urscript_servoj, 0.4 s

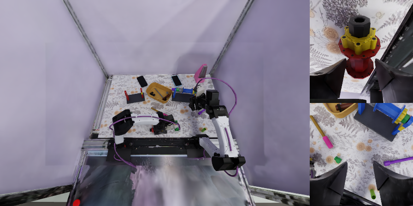R joints 2 52 60 -51 -17 -15, 241 -250 239, 69 33 -65, 43 -90 0, 54. L joints -71 107 72 -55 -3 11, 112 25 39, 5 1 -100, -99 -13 -5, 62. Camera -174 11 958, 51 2 -86, 1 -100 -2
servoj([0.0435, 0.9020, 1.0478, -0.8884, -0.3009, -0.2564]) # right
rq_move(97) # right
servoj([-1.2402, 1.8709, 1.2567, -0.9537, -0.0491, 0.1916]) # left
rq_move(73) # left

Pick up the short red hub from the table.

servoj([0.0435, 0.9039, 1.0478, -0.8884, -0.3009, -0.2564]) # right
rq_move(98) # right
servoj([-1.2332, 1.8896, 1.2372, -0.9115, -0.0493, 0.2045]) # left
rq_move(74) # left
